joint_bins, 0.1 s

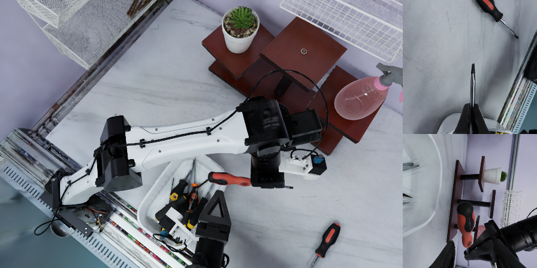R joints 76 80 23 42 52 -81, 204 -16 163, 91 38 -18, 14 12 98, 46. L joints -44 134 133 -77 26 14, 304 -94 150, -18 -44 -88, -84 -40 37, 4. Camera 148 -5 759, 26 17 -95, 57 -82 0

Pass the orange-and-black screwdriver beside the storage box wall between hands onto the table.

128 128 128 128 128 128 127 128 128 128 129 128 128 0
